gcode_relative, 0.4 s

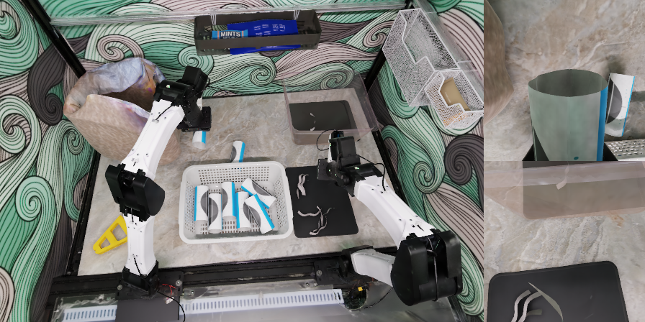R 315 -284 118, 55 -5 -83, -12 -99 -1, 2. L 446 127 208, 31 -7 -95, -6 -100 5, 40. Camera -88 15 919, 49 -2 -87, -7 -100 -2

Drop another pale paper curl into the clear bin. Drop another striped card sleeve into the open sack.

T1 G91 G1 X-0.2 Y-0.7 Z0.1 A-0.3 B0.0 C0.1 S0.0
T2 G91 G1 X0.3 Y0.2 Z-0.5 A0.0 B0.1 C0.0 S38.8
